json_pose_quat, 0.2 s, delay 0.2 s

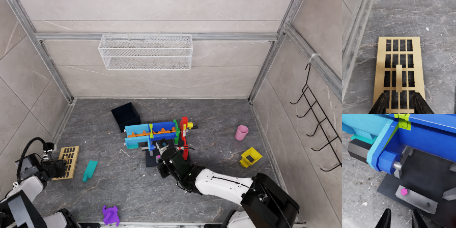R 270 -35 108, 64 46 -62, 55 -83 -5, 27. L 267 437 63, 70 9 -71, 13 -99 0, 35. Camera -115 -77 873, 65 1 -76, 1 -100 0
{"right": {"position": [0.270, -0.035, 0.108], "rotation": [0.147, -0.864, -0.247, -0.412], "gripper": 0.027}, "left": {"position": [0.267, 0.437, 0.063], "rotation": [0.026, -0.923, -0.060, -0.379], "gripper": 0.035}}

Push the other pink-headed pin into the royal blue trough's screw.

{"right": {"position": [0.271, -0.033, 0.092], "rotation": [0.121, -0.863, -0.252, -0.421], "gripper": 0.026}}
